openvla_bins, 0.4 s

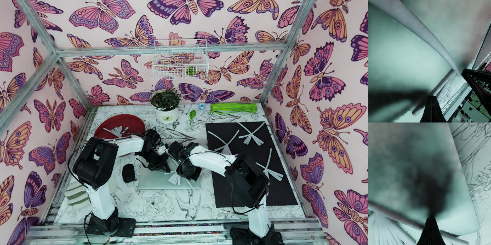R 23 269 877, 1 62 78, 90 34 -28, 0. L -79 242 897, 62 67 40, 74 -34 -57, 0. Camera 881, -2 -62 -78

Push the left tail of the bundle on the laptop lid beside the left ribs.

115 133 123 128 128 128 0 128 128 128 128 128 127 0
